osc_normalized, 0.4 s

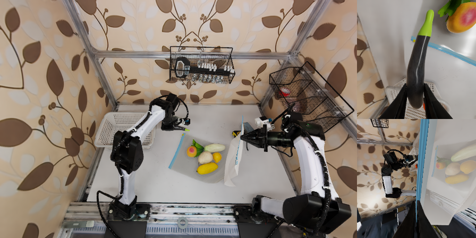R 238 -210 323, 30 86 -41, -15 -38 -91, 3. L 407 118 167, 26 -7 -96, -96 3 -26, 30. Camera -123 62 889, 63 1 -78, 1 -100 0

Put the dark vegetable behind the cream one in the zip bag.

[0.000, 0.000, 0.000, 0.000, 0.000, 0.000, 1.00, -0.042, -0.291, -0.005, -0.021, -0.014, -0.060, 0.44]
